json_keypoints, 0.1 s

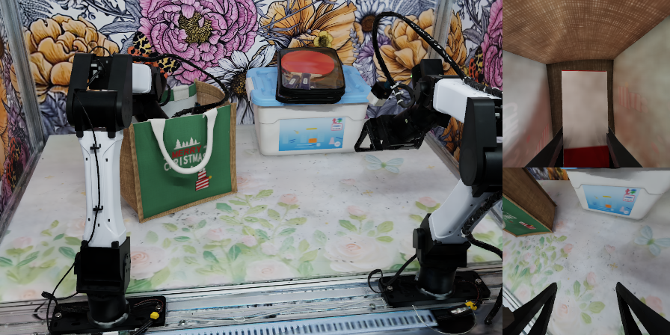R 277 -252 171, 56 44 -70, 42 -88 -22, 81. L 403 178 92, 19 -36 -91, -93 -37 -5, 41. Camera -721 130 717, 86 -10 -50, -11 -99 0
{"right": {"points": [209.7, -304.9, 255.8, 255.7, -207.6, 182.4, 297.9, -296.9, 160.3]}, "left": {"points": [379.6, 221.6, 201.4, 374.6, 167.2, 90.3, 431.1, 189.6, 93.5]}}

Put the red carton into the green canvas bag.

{"right": {"points": [209.6, -304.9, 255.8, 255.7, -207.6, 182.5, 297.9, -296.9, 160.3]}, "left": {"points": [378.4, 223.4, 194.8, 375.1, 165.4, 85.7, 430.0, 186.7, 88.7]}}
